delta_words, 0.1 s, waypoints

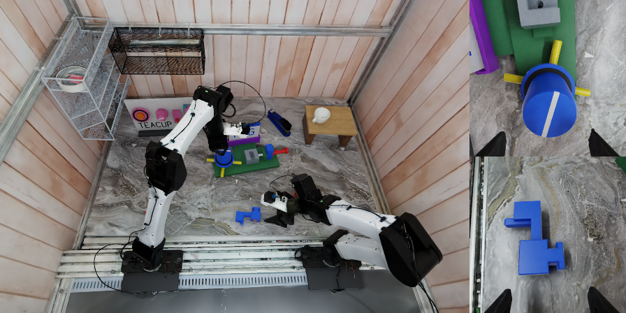R 142 905 341, -72 68 11, 15 0 99, 69. L -36 800 559, 15 99 -1, 10 -3 -99, 71. Camera 950, 2 84 54, 100 -2 0

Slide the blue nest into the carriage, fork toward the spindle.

R left 3 up 6 near 8 ccw 3 tipleft 2 open 1 L right 0 ccw 1 close 1
